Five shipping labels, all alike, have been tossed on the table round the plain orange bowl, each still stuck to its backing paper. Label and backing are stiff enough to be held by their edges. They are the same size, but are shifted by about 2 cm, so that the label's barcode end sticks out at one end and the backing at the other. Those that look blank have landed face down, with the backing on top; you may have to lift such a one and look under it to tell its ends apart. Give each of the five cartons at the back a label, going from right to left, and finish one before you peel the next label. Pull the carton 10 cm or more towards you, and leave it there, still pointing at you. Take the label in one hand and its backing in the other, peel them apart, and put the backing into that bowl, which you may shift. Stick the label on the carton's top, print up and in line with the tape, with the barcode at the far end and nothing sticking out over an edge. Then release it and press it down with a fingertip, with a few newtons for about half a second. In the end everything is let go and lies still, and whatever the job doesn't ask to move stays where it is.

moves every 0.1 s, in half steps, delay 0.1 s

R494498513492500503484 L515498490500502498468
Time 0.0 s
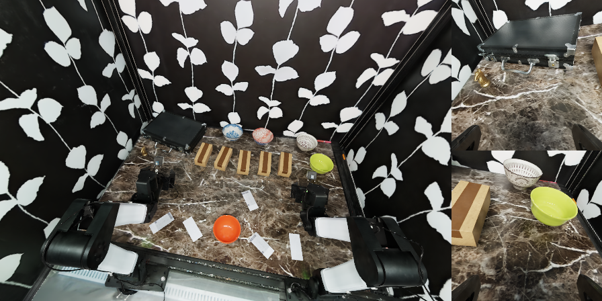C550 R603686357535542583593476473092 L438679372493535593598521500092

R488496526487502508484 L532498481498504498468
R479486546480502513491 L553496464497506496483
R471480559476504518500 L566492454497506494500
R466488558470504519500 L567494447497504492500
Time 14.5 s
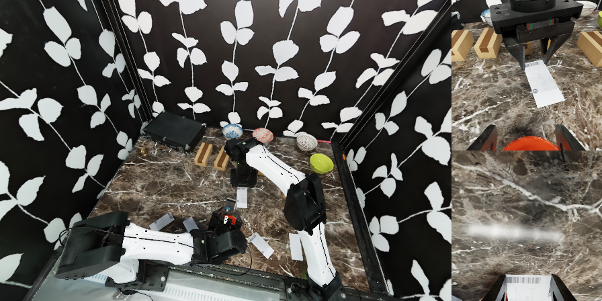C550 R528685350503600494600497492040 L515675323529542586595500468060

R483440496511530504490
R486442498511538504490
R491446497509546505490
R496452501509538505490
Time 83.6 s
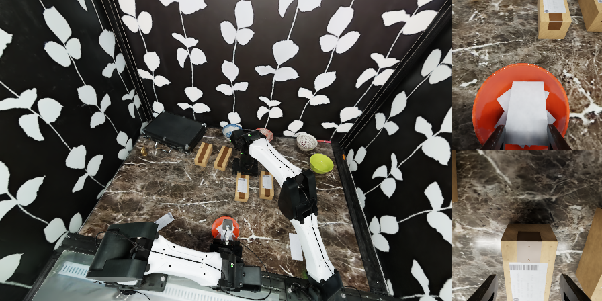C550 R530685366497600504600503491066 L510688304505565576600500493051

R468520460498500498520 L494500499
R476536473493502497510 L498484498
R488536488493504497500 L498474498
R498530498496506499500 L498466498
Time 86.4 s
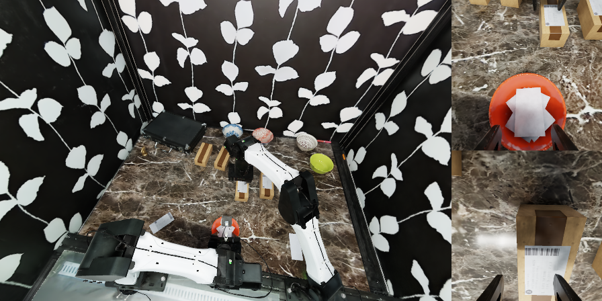C550 R525690360498600501600502491040 L509680304505565576600501493051

R500498500500500500492
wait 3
R502514500
R500532500
R500544500
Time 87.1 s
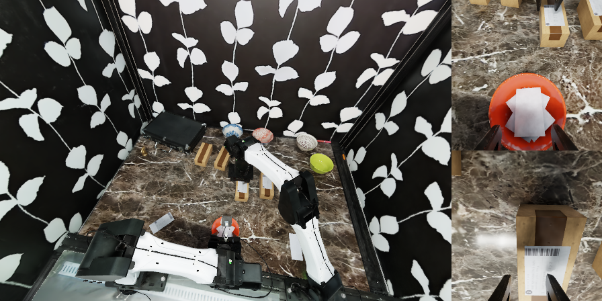C550 R526691360499600500600501491032 L509680304505565576600500493051

R496546503
R498542502 L490500516498500500524
R498542502 L482496529496502501524
R498542502 L472494555494506501512
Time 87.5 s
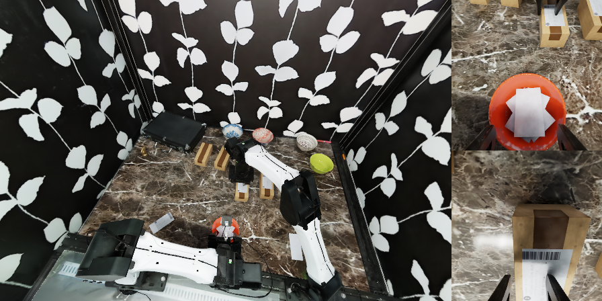C550 R526692359498600501600502491032 L509679305505566575600499494074

R498542502 L464494570492510503500
R498542502 L467496578493512505500
R498542502 L487502550495514505500
R498542502 L495504549493518507500
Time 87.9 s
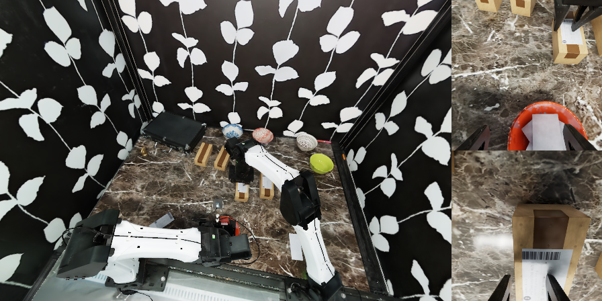C550 R526692359498600501600502491032 L502677318504568573600498497074

R498542502 L497508557493520507500
R498542502 L489504574491518505500
R498540502 L494502555494516503500
R496514503500500500500 L504500552494518501500
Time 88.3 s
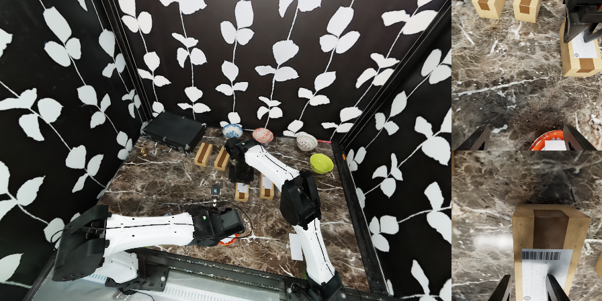C550 R526692359498600501600502491032 L498677329503571570600501494074

R497486505504500501500 L507502558494520501500
R495460507507500503500 L502502577492518501500
R497460509507500503500 L505498560496516501500
R496440511511500506500 L519496558496518499500
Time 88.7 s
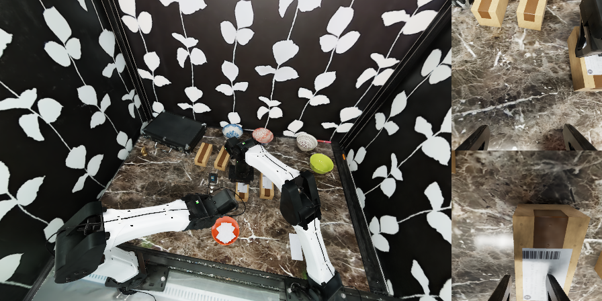C550 R525690360498600502600503491032 L495677339504574567600503491074

R497430509513500508500 L524498567494520499500
R495416507518500511500 L519500584494518499500
R495418509518500511500 L514500567496514499500
R506416499524498509529 L520500564496518499500
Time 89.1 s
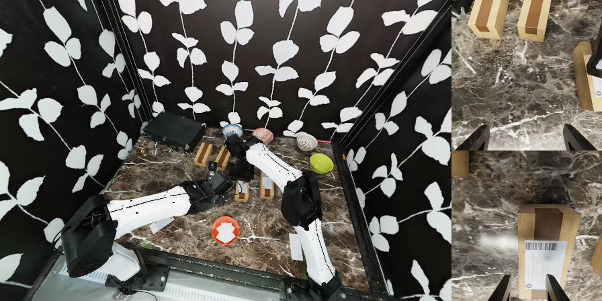C550 R525685360496600505599505491032 L495676350505577563599503488074

R517426489525498506529 L523502569496520499500
R527432480529498502515 L523502587493518497500
R521444495527498502500 L516502568498514498500
R506450485533498501500 L520502564498516498500
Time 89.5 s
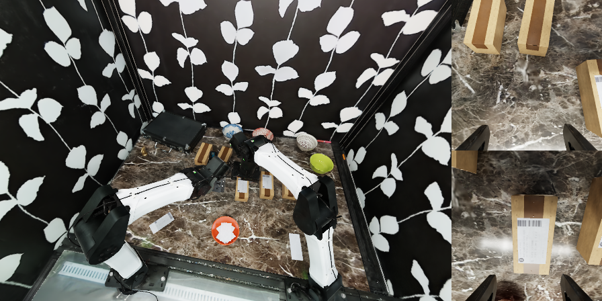C550 R529678356495599510599506491060 L495676360508579561599502484074

R497464492529498502500 L520504537498516498500
R495474495520498501500 L520506527500512498500
R490472514519500503500 L512508512500508498500
R495476519517502504500 L513508508500508498500
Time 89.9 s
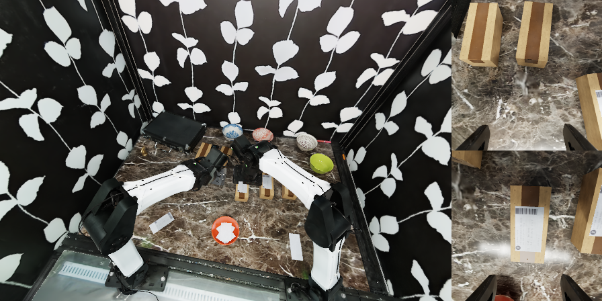C550 R529675352495598517600506494060 L496676365510580559598502481074

R498478516512502502500 L513508508500506498500
R500478514512502502500 L511506508502506500500
R500480510510502502500 L509504509
R499482506508500501500 L507498509
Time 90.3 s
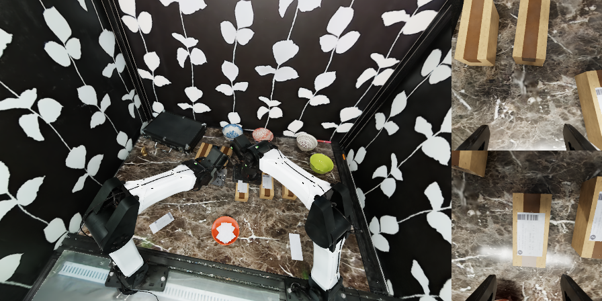C550 R529674354495597522599507493060 L497677365511581558598502478074

R500490502 L507496507
L505498505
R498504498
R498504498
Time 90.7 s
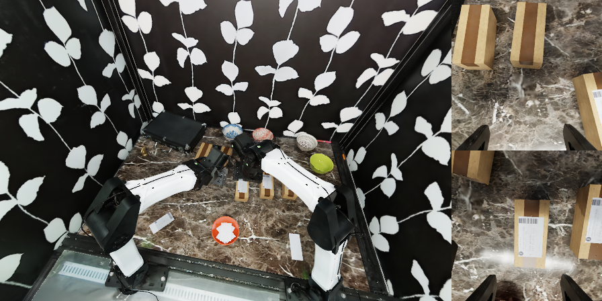C550 R529672355494597524599508493060 L498677366513580559597502477074

R498504498
R498504498
R500504498
R500504498
R500504498
R500504498
R500504500
R517498493506500499500 L483496505498500500500
R533494489514500498500 L467492509
R550480470524500498500 L445486523496502501500
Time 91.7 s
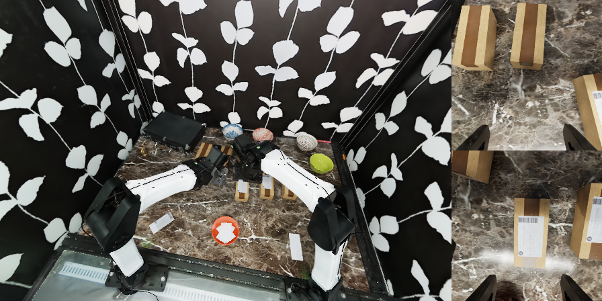C550 R530673354495597524600507493060 L497677366512580559597501478074

R555456465536498501500 L433478528494506501500
R557444463543498502500 L430470531494508501500
R534452487535498503500 L456468517498510498500
R505468479535498501500 L474468528498512498500
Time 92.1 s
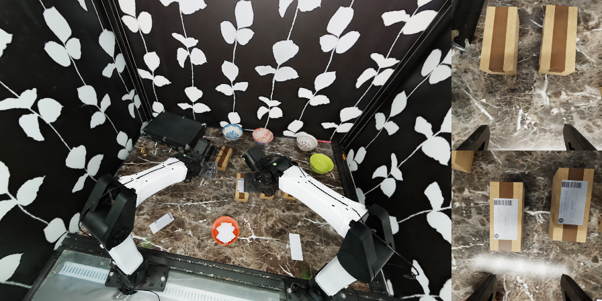C550 R541669343496593537600506494060 L484676374510582557598501480074

R486482464534498499500 L482472541496512499500
R482490434536498497500 L481472560496512499500
R490478461531502501500 L482494541494510501500
R476476477535508503500 L501520532488510504500
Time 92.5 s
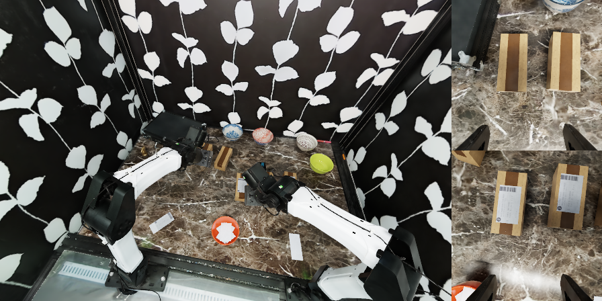C550 R538668332496588548600503503060 L481669385513580559598500478074

R462488479535510503500 L525530531486512504500
R448504461536510501500 L542528550488512504500
R462498473529510504500 L531520534490508501500
R460496492533514507500 L539526520490508501500
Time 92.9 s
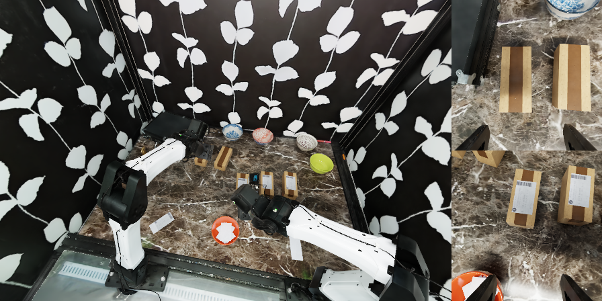C550 R531670326496581558600501506060 L484672393513582556597501476074

R453500499537514506500 L552532510488508502500
R440514491539512502500 L567536516490508501500
R448516494531510501500 L557536505490506501500
R458514506529512504500 L547536493488504504500
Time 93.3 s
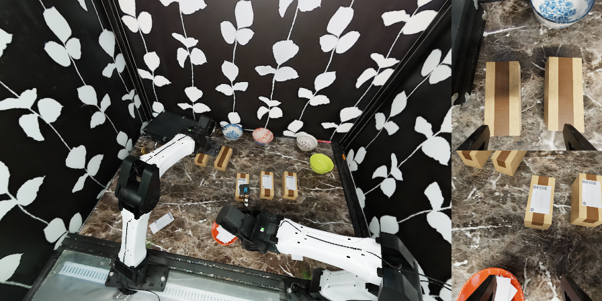C550 R521672321496571570600500507060 L493676399515583553596501471074

R466508513529512506500 L539530490490502501500
R464510514529510504500 L539526492492500501500
R465514509527508502500 L535528491492500501500
R473510510523508503500 L529528490492500501500
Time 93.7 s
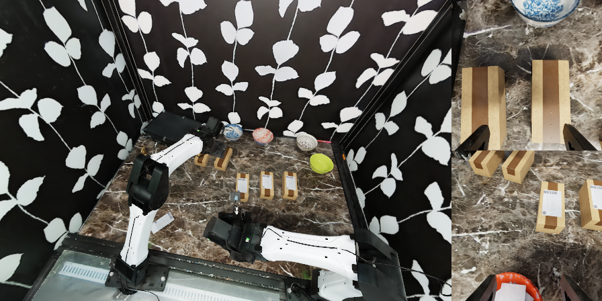C550 R515674321497563578600499505060 L499679399516584551595500469074

R479504511521508503500 L523524490492500503500
R487500510517508504500 L513518490492498503500
R489502510518506501500 L513516490492498503500
R487504510522506501500 L514518488492500503500
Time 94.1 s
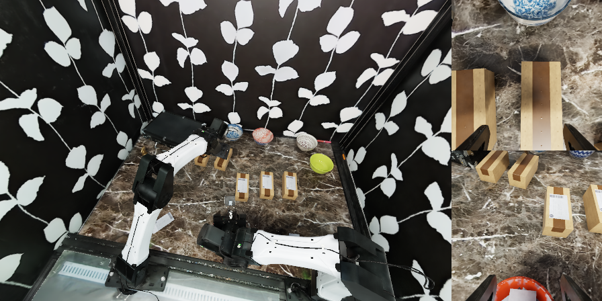C550 R512675321497557582600500504060 L502681399517585550595500469074

R487506510526504500500 L516520487492500503500
R487510510528504498500 L516524485490500503500
R489504510524504498500 L514522484492500503500
R494498511518504499500 L508518485492500503500
